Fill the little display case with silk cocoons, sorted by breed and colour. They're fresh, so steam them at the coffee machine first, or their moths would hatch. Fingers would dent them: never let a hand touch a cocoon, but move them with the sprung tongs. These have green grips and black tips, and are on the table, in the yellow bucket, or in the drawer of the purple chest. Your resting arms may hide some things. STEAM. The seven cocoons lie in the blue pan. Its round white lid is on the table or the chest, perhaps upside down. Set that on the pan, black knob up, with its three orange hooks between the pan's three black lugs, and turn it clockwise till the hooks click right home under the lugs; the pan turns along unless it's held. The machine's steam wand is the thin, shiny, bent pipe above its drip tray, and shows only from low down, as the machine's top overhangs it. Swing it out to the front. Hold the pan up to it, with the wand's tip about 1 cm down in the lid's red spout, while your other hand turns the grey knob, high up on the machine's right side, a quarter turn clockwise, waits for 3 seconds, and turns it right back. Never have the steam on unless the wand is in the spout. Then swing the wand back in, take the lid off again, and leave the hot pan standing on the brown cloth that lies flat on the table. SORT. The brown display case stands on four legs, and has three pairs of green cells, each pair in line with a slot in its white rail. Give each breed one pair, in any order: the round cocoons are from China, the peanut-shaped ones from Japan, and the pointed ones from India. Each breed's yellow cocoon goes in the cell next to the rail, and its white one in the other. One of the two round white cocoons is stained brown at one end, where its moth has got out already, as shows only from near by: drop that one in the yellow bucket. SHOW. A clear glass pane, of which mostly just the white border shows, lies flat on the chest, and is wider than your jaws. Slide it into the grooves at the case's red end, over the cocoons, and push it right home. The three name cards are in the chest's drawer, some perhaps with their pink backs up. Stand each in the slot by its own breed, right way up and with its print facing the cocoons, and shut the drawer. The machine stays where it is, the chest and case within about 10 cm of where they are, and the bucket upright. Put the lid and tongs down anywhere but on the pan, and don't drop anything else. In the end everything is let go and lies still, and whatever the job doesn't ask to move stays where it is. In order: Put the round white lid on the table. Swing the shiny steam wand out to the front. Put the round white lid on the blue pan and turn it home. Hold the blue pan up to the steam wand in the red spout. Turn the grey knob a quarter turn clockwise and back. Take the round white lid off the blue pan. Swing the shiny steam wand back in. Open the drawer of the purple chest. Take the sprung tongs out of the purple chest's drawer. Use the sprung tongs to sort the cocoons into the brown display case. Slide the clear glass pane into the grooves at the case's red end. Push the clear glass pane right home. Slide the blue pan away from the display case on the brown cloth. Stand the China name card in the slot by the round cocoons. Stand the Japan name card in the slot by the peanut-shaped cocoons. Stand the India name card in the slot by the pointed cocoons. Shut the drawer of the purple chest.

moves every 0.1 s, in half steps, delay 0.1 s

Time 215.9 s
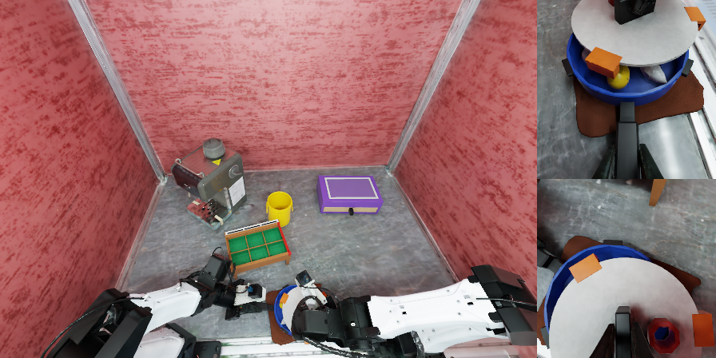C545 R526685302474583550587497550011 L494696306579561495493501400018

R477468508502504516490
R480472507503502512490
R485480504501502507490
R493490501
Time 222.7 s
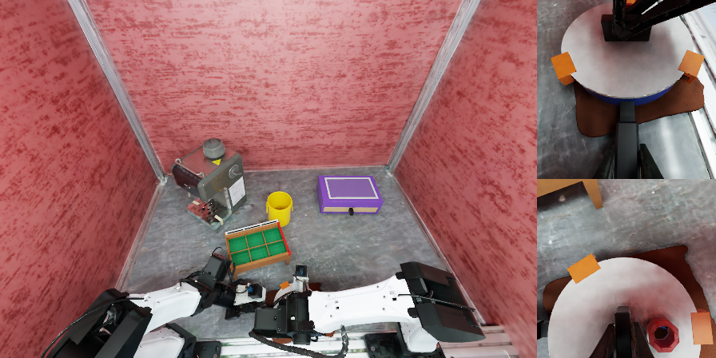C545 R521687306510586551599494490012 L494696306579561495493501400018

R496508514504508506490
R494508513504508506490
R494508513504508506490
R494508513504508506490
R494508513504508506514
R494508513504508506512
R494508513504508506510
R505508504
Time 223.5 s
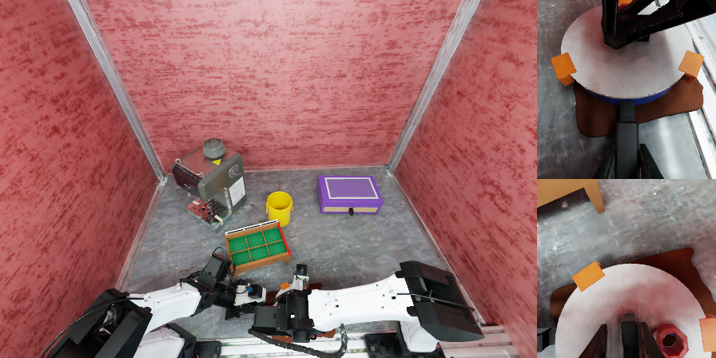C545 R520688308509585551599498486023 L494696306579561494493500400018

R515478485501502492500
R527450468502502486500
R518422458500498489500
R512404451499494493500 L499500506
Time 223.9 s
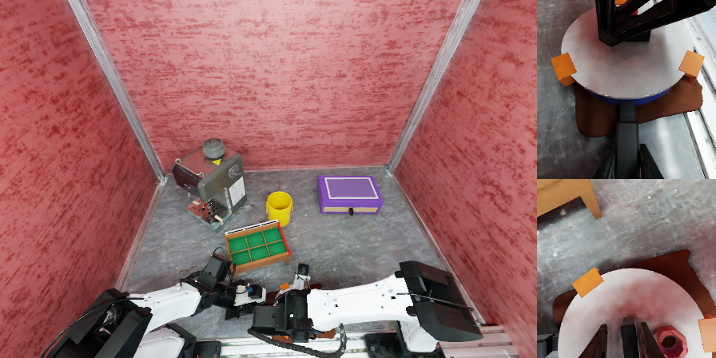C545 R520684306510584553599499483023 L494696305579561493492499400018

R537404479499488493500 L499502508
R568404510498482488500 L499502508
R599410534499482482500 L499502506
R612420548499480478500 L499502506
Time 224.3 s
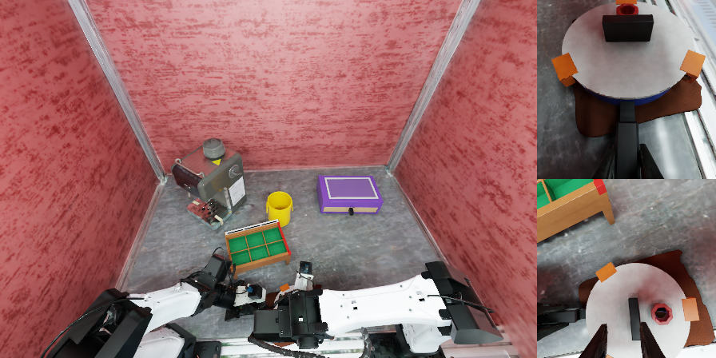C545 R522670306503584554599505487023 L494696305579561493492499400018

R616430550498478475500 L493488495496498505490
R611434546496476474500 L487474484490498509490
R605434545498470475500 L490452487491498507490
R598436546497464472500 L493436495494498504490
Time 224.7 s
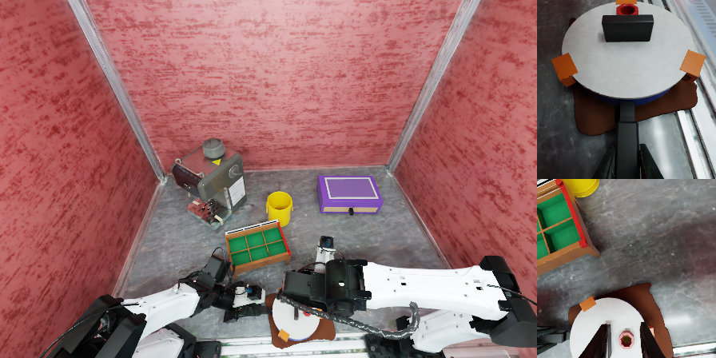C545 R535658317503583555599503490023 L493694302577563491492494400018

R572442550501452472500 L499424508499494502490
R545448552506440472500 L499418513501492503490
R508454551510426472500 L494412515501484503490
R481458555513416475500 L489408519501476503490
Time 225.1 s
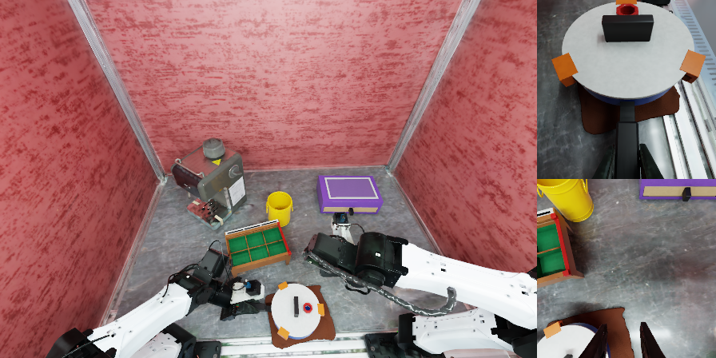C545 R545650329502580560600493506023 L493682303577563493495495400018

R463462551513410475500 L478408530501464503490
R454464552515406476500 L469410541504456502490
R451466549517404477500 L456420553504448502490
R448464550518404477500 L447428558504444500490
